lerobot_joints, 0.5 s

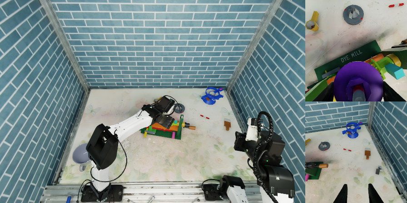R joints -10 28 54 -57 1 1, 186 -342 291, 84 -16 -53, -19 -98 0, 32. L joints -45 108 89 -39 -5 -7, 351 -22 158, 43 -31 -85, -59 -81 -1, 72. Camera -126 62 903, 64 -1 -77, -1 -100 1
{"right_j1.pos": -9.7, "right_j2.pos": 28.3, "right_j3.pos": 54.1, "right_j4.pos": -57.3, "right_j5.pos": 1.4, "right_j6.pos": 0.7, "right_grip.pos": 33, "left_j1.pos": -44.6, "left_j2.pos": 107.5, "left_j3.pos": 88.9, "left_j4.pos": -39.4, "left_j5.pos": -4.8, "left_j6.pos": -6.8, "left_grip.pos": 76}

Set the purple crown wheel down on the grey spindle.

{"right_j1.pos": -9.7, "right_j2.pos": 28.3, "right_j3.pos": 54.1, "right_j4.pos": -57.3, "right_j5.pos": 1.4, "right_j6.pos": 0.7, "right_grip.pos": 33, "left_j1.pos": -44.6, "left_j2.pos": 107.3, "left_j3.pos": 90.0, "left_j4.pos": -40.3, "left_j5.pos": -5.0, "left_j6.pos": -6.8, "left_grip.pos": 61}
